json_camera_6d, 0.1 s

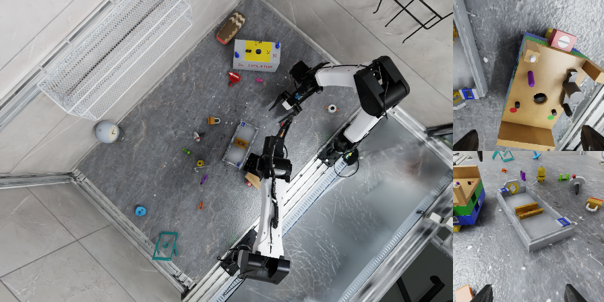R 207 -150 883, -74 62 28, -63 -77 5, 61. L 130 74 809, -1 13 99, 89 45 -5, 88. Camera 928, 0 -7 -100
{"right": {"position": [0.207, -0.150, 0.883], "rotation": [-0.247, 0.140, -0.959, -0.631, -0.775, 0.049], "gripper": 0.061}, "left": {"position": [0.130, 0.074, 0.809], "rotation": [0.452, -0.884, 0.123, 0.892, 0.449, -0.049], "gripper": 0.088}}

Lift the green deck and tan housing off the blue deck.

{"right": {"position": [0.207, -0.150, 0.883], "rotation": [-0.247, 0.140, -0.959, -0.631, -0.774, 0.049], "gripper": 0.060}, "left": {"position": [0.140, 0.084, 0.807], "rotation": [0.704, -0.708, 0.055, 0.710, 0.702, -0.050], "gripper": 0.088}}
